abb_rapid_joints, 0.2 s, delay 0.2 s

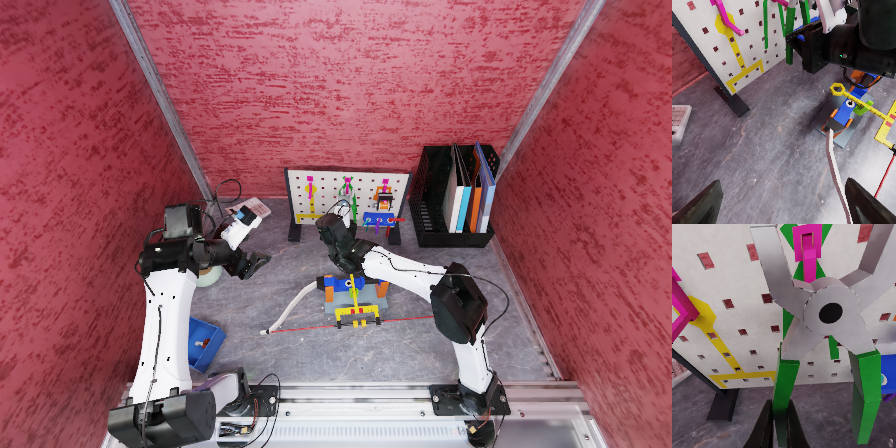R joints 48 119 95 -3 43 29, 465 46 208, 94 2 -34, -2 -99 -14, 9. L joints 11 70 80 -66 39 44, 287 254 298, 55 -54 -64, -71 -70 -2, 89. Camera -111 64 879, 63 -2 -77, -1 -100 2
T_ROB_R: MoveAbsJ [48.4,119.4,94.9,-3.4,43.3,28.8], vmax, fine, tool0;
T_ROB_R: g_MoveTo 8.6;
T_ROB_L: MoveAbsJ [11.5,69.6,79.8,-66.3,39.4,44.2], vmax, fine, tool0;
T_ROB_L: g_MoveTo 89.3;

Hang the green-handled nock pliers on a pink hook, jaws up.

T_ROB_R: MoveAbsJ [47.7,121.9,98.2,-5.2,44.1,29.2], vmax, fine, tool0;
T_ROB_R: g_MoveTo 0.0;
T_ROB_L: MoveAbsJ [11.7,70.6,80.0,-66.2,40.2,44.5], vmax, fine, tool0;
